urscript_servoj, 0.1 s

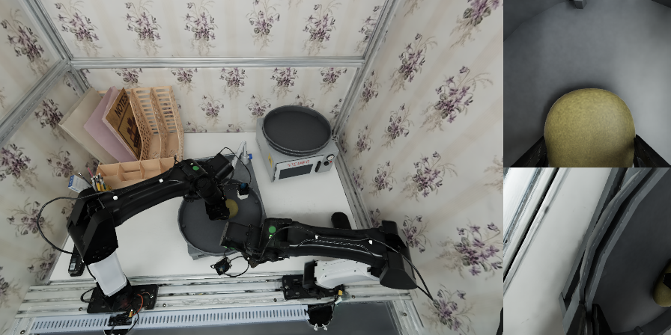R joints 73 67 51 -57 15 -51, 105 -84 129, 35 21 -91, 77 49 41, 5. L joints -50 105 87 -57 8 30, 243 -16 125, 7 -28 -96, -99 -17 -2, 68. Camera -151 -71 844, 62 -6 -78, -7 -100 2
servoj([1.2728, 1.1709, 0.8925, -0.9873, 0.2632, -0.8816]) # right
rq_move(241) # right
servoj([-0.8657, 1.8352, 1.5210, -0.9969, 0.1457, 0.5253]) # left
rq_move(58) # left

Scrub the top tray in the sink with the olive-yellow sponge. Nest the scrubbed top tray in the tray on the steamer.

rq_move(255) # right
servoj([-0.8219, 1.8415, 1.5073, -1.0210, 0.1368, 0.5745]) # left
rq_move(175) # left
